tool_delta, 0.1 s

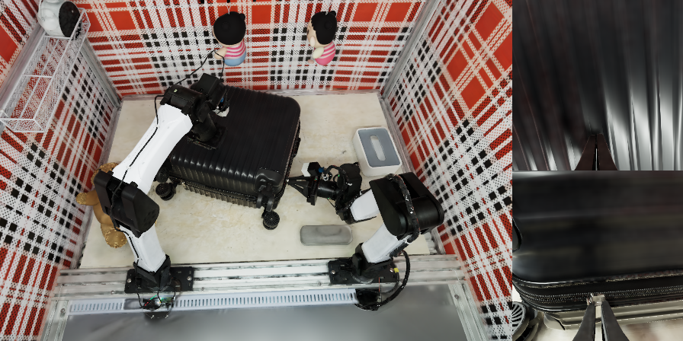R 110 828 441, -92 18 34, 35 2 94, 8. L -131 699 499, 8 97 23, 91 3 -41, 0. Camera 930, 0 86 50, 100 1 0

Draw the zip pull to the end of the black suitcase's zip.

R492474501497489507492 L477503519499487501500
